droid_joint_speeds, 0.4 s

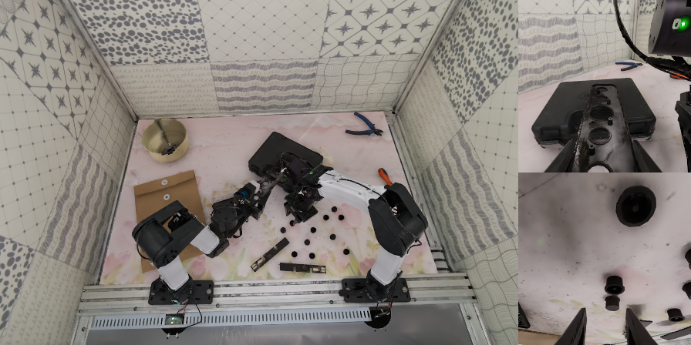R joints 39 102 68 -51 -16 93, 228 -58 49, -13 27 -95, -81 -59 -6, 36. L joints -44 98 17 77 -6 4, 297 46 127, 79 -61 -7, -61 -79 -5, 49. Camera -139 38 977, 51 2 -86, -1 -100 -2

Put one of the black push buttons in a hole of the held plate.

[0.00, 0.01, 0.01, 0.00, 0.00, 0.01, 0.62, 0.00, 0.00, 0.00, 0.00, 0.00, 0.00, 0.73]
